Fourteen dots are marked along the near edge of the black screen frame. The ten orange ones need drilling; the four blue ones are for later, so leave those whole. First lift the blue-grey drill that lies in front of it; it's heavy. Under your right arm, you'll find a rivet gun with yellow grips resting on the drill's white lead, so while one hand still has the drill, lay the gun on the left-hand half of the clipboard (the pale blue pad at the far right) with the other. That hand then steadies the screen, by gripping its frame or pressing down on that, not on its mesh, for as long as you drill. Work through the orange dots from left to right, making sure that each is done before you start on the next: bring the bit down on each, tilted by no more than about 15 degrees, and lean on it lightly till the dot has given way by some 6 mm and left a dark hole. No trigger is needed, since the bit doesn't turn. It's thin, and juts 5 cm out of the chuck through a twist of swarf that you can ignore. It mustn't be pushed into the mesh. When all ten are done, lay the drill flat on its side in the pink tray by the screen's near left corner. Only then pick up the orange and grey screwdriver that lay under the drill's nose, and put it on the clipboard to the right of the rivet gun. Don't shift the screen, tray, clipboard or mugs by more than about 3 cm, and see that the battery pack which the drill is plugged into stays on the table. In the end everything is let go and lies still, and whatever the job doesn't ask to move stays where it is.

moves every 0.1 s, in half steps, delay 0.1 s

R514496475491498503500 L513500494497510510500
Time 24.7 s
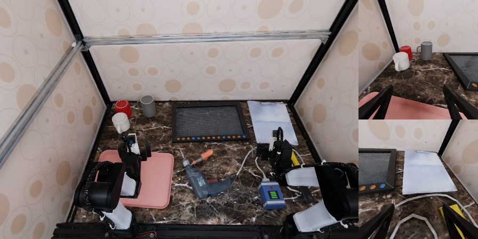C549 R601704383522546586597488481094 L441692381486516598599506513094

R529490448481496507500 L528498486494522517500
R530488445481494507500 L528498484494524519500
R529494436475490507495 L538500481492530525500
R522514425464486507495 L544506481487534527500
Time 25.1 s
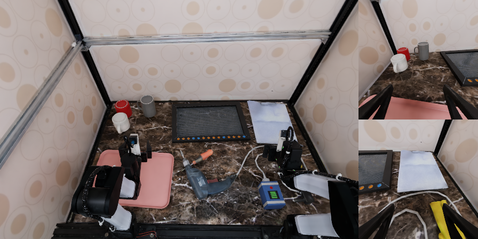C549 R607699378523548584597490479093 L444690380492515599599512506094

R514522431464484507500 L538512481486530525500
R517512428466484508500 L541512477485532527500
R517506428463482509500 L544520474484534529500
R511498440470482509500 L539524477484530524500
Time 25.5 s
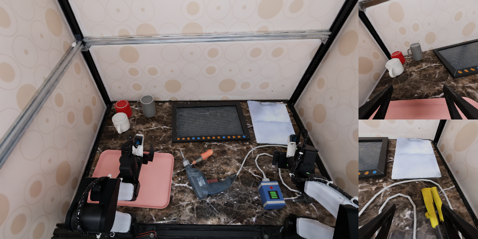C549 R612700368520560578598491482090 L448688378502517599597522494094

R513490439472482510495 L542522476485532527500
R512494430469480511495 L544522474483534528500
R507496439472482510500 L539518477486530525500
R508490435472480510500 L543514478485534527500
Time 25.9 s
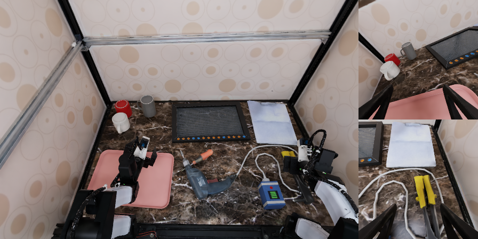C549 R620699357515572568599493485085 L453689375514524596591534478094

R508488431471478512500 L547512477484536529500
R507488439475480511500 L543506483488532524500
R508486435475480513494 L544502481489534526500
R506490430470476515494 L547508477487536527500
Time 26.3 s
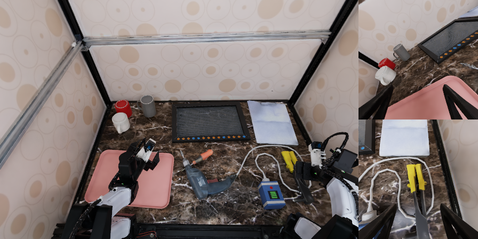C549 R626697347511580558599495488084 L458690372524531592582544464094

R503490438475480513500 L542504480488532524500
R490492461484480510500 L545502477489536526500
R472498483493480508500 L548504474486540529500
R475498494498486508500 L554502469485544533500
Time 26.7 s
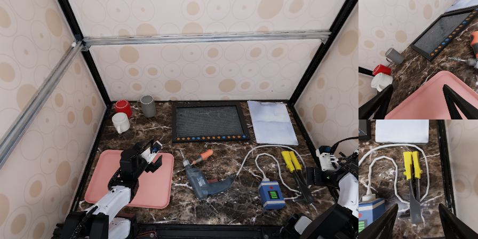C549 R629696339505587549600498493080 L463691369533539586570551450094

R484494499500490506500 L557500466486546536500
R487492502501492504500 L557504462484548537500
R489492503503494505500 L553510458484548537500
R491492503503496505500 L551510458482546536500
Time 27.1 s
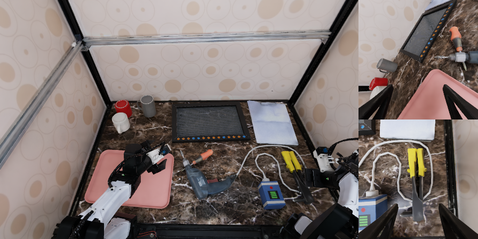C549 R627696338502588548600500497080 L471689366542549576548559435094

R495494503 L552512456482546536500
R497496501 L550512455481546538500
L548512457481546538500
L541512457481544538500
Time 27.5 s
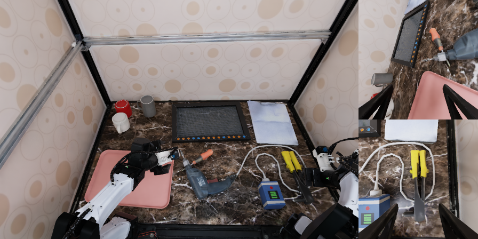C549 R626695339499587549600502498080 L480689362549561562521561424094

L539514458483542541500
L535514457483540541500
L534512459483540541500
L531510457483540541500
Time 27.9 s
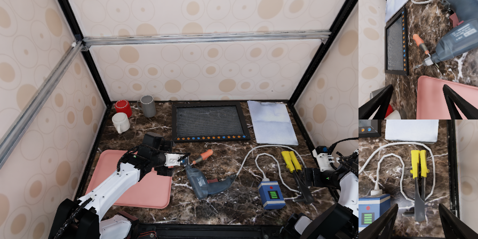C549 R626695339499587549600502499080 L488689358549573547493557418094

L531508457483540541500
L529510457483540541500
L527510456483540541500
L525510454482540543500
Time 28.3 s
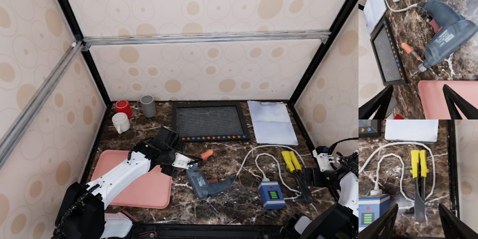C549 R626695339499587549600502498080 L495688354545582535469551419094

L524508453482540543500
L521506454482540543500
L519508454482540543500
L517506453481540544500
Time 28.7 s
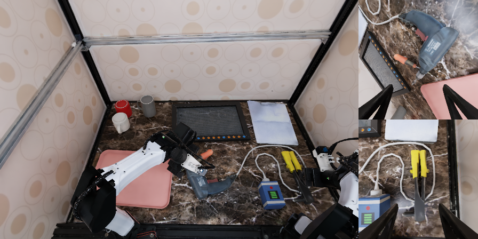C549 R626695339499587549600502498080 L503688351535591522445539426094

L516506451481542544500
L501506458485530535500
L494506460485526533500
L491504462485524533500
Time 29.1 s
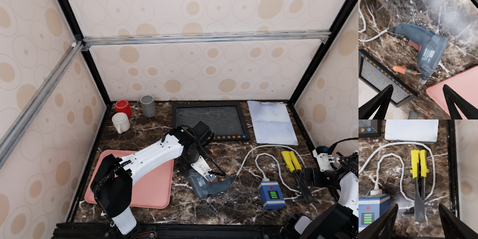C549 R626695339499587549600502498080 L511688347522597511425525439094

L499502464486526531500
L493504468488520525500
L485504468488516525500
L486502470488514524500
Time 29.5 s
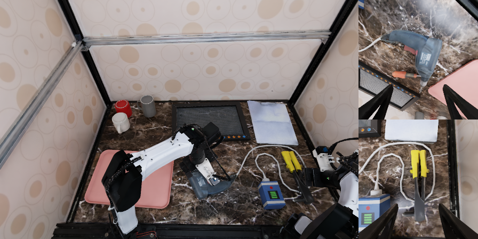C549 R626695339499587549600502498080 L514688345514599507417515447094

L492500472488516524500
L493500470488516524500
L491500470488516524500
L486500470488514524500
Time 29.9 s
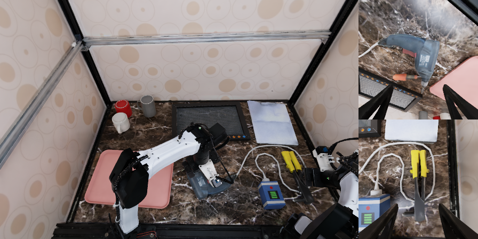C549 R626695339499587549600502498080 L516688343508600505412510453094

L481502475489510520500
L478502478491506516500
L475502479491504514500
L479500481491502514500
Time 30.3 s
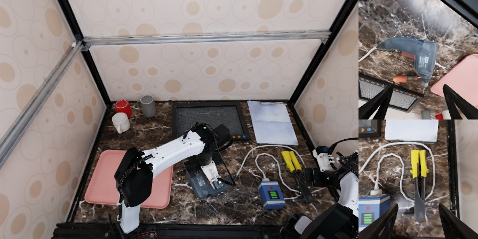C549 R626695339499587549600502498080 L517688342505600504410506456094

L479500481490502511500
L481500481490502511500
L482502484493502510500
L485502487493502508500
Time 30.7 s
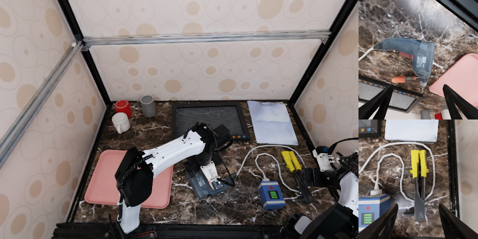C549 R626695339499587549600502498080 L516688342502600502410503456094

L490500491496502505500
L496500494
hold
hold
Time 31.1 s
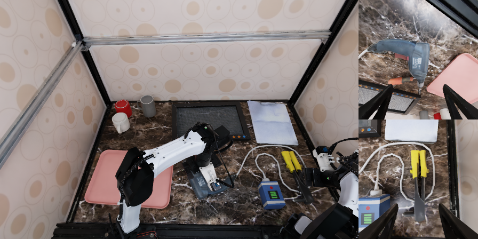C549 R626695339499587549600502498080 L514688340499600500410499457094

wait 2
L497528510
L494558517501504498500
L491580522
L493592523501504498500
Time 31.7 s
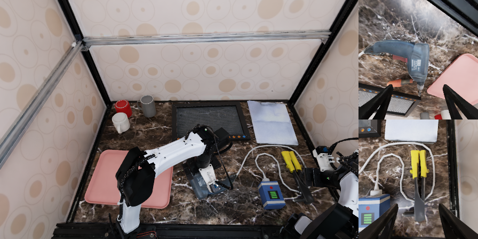C549 R626695339499587549600502498080 L513693340498600499409497459094

L500594525504504495500
L506576521504504493500
L508572520504502493500
L511572518504500493500
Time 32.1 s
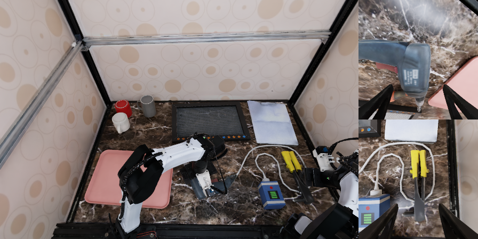C549 R626695339499587549600502498080 L511706341496600498408496461094

L506574514504498495500
L503572511
L505546512504498495500
L505526512504498493500
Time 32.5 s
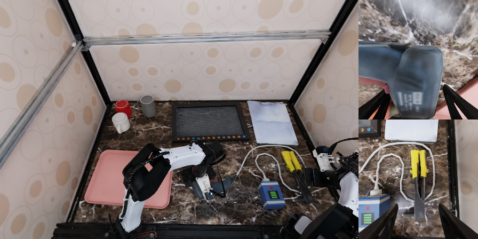C549 R626695339499587549600502498080 L512715341496600498408496462094

L503512509504498495500
L498510506
L496508505501498498460
L494508504501498498460
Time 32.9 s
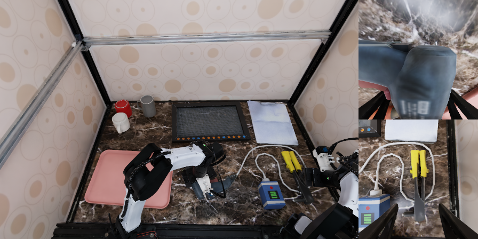C549 R626695339499587549600502498080 L513717342499600500408498462086

L495506503501498498460
L497506503501498498460
L497506503500498500460
L497472503
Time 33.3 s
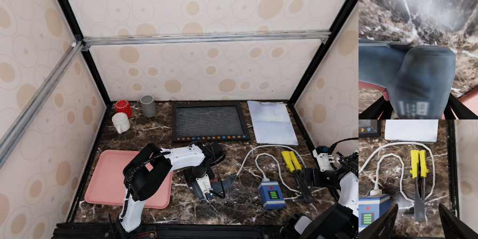C549 R626695339499587549600502498080 L513717342499600500408499462077

L497438503
L501406509494494498490
L505374512491492495490
L521350519489488488490
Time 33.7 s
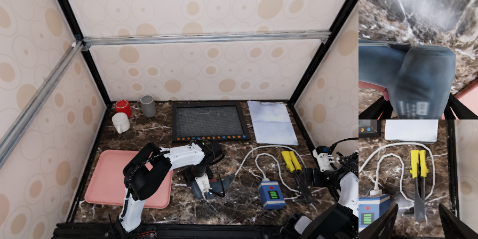C549 R626695339499587549600502498080 L510715343495600497408494460077

L534340519488486479490
L530374504487490481490
L519414485488496486490
L509444471488498492490
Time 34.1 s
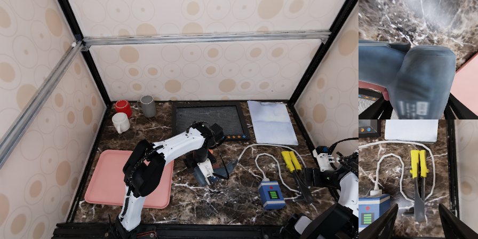C549 R626695339499587549600502498080 L514700350500600495411498455077

L507452471490500493490
L516448478493500489490
L522444484499500485490
L520446490500500485490
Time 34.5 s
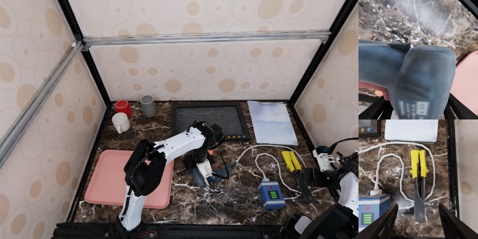C549 R626695339499587549600502498080 L512700347497599490411493455077

L518454495502500486490
L512462495504500489490
L508470496502500492490
L503480497
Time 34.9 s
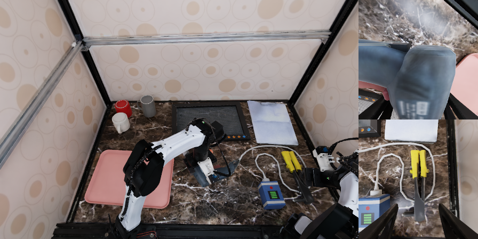C549 R626695339499587549600502498080 L514696347502599489411496454077

L504492501
L503502503
L503504505
L503504505
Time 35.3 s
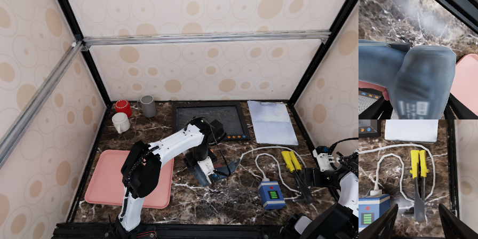C549 R626695339499587549600502498080 L514693346503599489411498454077

L503504505
L503504505
L503504505
L503504503
L503504503
L501504503
L501504503
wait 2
